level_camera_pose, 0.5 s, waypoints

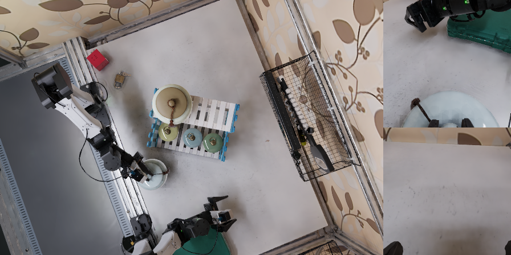R 153 1211 -267, 88 39 27, 32 -6 -95, 90. L -166 1154 -129, 71 42 -56, -62 1 -78, 19. Camera 1296, 0 100 5, 100 0 0
R538803183588539527532494405090 L458788218571542444438501422019

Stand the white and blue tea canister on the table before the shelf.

L458789218571545445438501422045
